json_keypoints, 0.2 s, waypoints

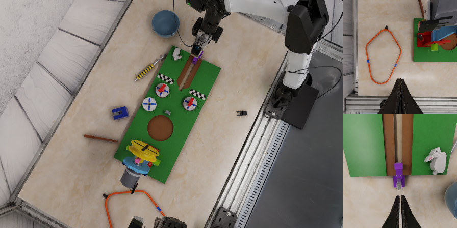R 385 -328 63, 2 22 -97, 100 -1 2, 5. L 242 301 195, 41 0 -91, 2 -100 1, 0. Camera 318 72 845, 6 -12 -99, -89 -46 0
{"right": {"points": [382.8, -355.0, 180.2, 372.3, -328.2, 63.1, 397.8, -328.5, 63.5]}, "left": {"points": [192.4, 301.1, 304.5, 241.7, 290.6, 195.1, 241.4, 310.6, 194.9]}}

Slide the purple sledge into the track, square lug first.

{"right": {"points": [380.9, -357.6, 167.9, 374.3, -329.9, 50.6, 399.0, -329.5, 52.0]}, "left": {"points": [192.4, 300.2, 304.4, 241.7, 290.1, 195.0, 241.4, 310.1, 194.9]}}
